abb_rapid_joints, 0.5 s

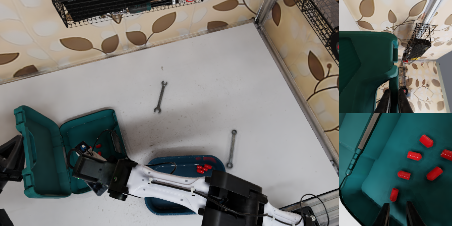R joints 58 138 106 -27 0 30, 309 187 26, 28 45 -85, 51 -82 -27, 24. L joints 22 102 38 68 65 -97, 406 310 214, 73 -68 5, 0 7 100, 14. Camera 159 -4 768, 35 -10 -93, -29 -96 0
T_ROB_R: MoveAbsJ [57.9,137.5,105.7,-26.9,0.1,29.8], vmax, fine, tool0;
T_ROB_R: g_MoveTo 23.6;
T_ROB_L: MoveAbsJ [22.4,102.3,38.1,68.1,64.5,-97.3], vmax, fine, tool0;
T_ROB_L: g_MoveTo 14.0;

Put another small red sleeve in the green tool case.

T_ROB_R: MoveAbsJ [56.7,106.1,84.3,-43.4,2.8,16.2], vmax, fine, tool0;
T_ROB_R: g_MoveTo 24.8;
T_ROB_L: g_MoveTo 0.0;
